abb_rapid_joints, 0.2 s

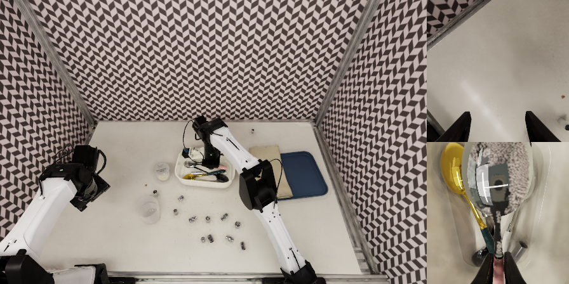R joints 32 146 142 -81 -1 -52, 434 -38 61, 6 4 -100, 99 -11 5, 10. L joints 2 73 62 -64 -18 -49, 252 364 153, 22 32 -92, 80 -60 -1, 59. Camera -111 -60 877, 64 1 -77, 0 -100 -1
T_ROB_R: MoveAbsJ [31.5,146.5,142.0,-80.9,-0.6,-52.5], vmax, fine, tool0;
T_ROB_R: g_MoveTo 10.3;
T_ROB_L: MoveAbsJ [1.6,72.6,61.7,-64.2,-18.5,-49.5], vmax, fine, tool0;
T_ROB_L: g_MoveTo 58.5;

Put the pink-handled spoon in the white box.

T_ROB_R: MoveAbsJ [31.4,148.5,143.7,-80.9,-0.3,-52.4], vmax, fine, tool0;
T_ROB_R: g_MoveTo 0.0;
T_ROB_L: g_MoveTo 58.8;
